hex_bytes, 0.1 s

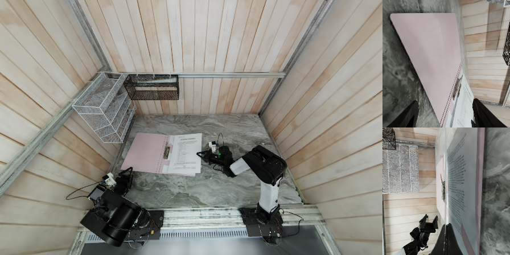R 47 744 387, -87 25 42, 26 96 -4, 0. L -358 745 263, 13 35 93, 22 -92 32, 68. Camera 802, 0 77 63, 100 0 0

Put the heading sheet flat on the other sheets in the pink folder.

7F98017FF800800800FFF80080080080080080042C
